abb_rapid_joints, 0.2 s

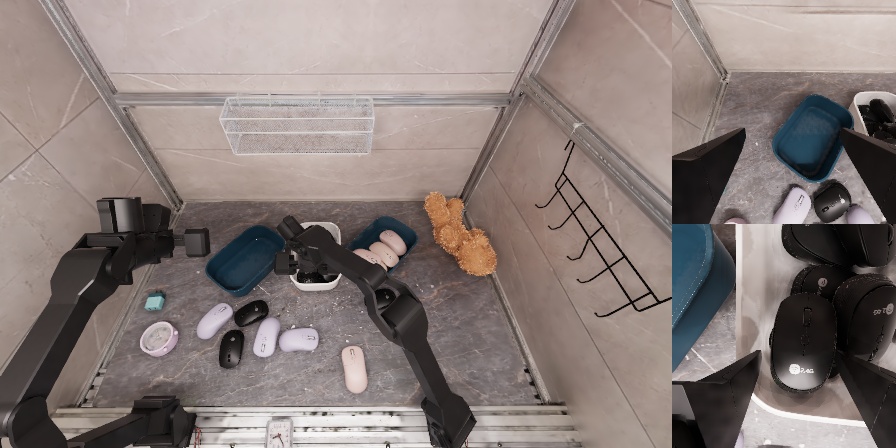R joints 42 130 111 -54 6 39, 390 25 67, 28 12 -95, 5 -99 -11, 67. L joints 0 71 73 -44 1 0, 356 305 283, 76 -1 -65, 0 -100 1, 86. Camera -48 -56 803, 65 -1 -76, -1 -100 0
T_ROB_R: MoveAbsJ [41.9,130.5,111.5,-54.2,5.8,39.1], vmax, fine, tool0;
T_ROB_R: g_MoveTo 66.6;
T_ROB_L: MoveAbsJ [0.2,70.7,73.3,-43.5,0.8,0.1], vmax, fine, tool0;
T_ROB_L: g_MoveTo 86.0;

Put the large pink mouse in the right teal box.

T_ROB_R: MoveAbsJ [41.9,126.1,106.4,-49.5,5.9,39.1], vmax, fine, tool0;
T_ROB_R: g_MoveTo 68.6;
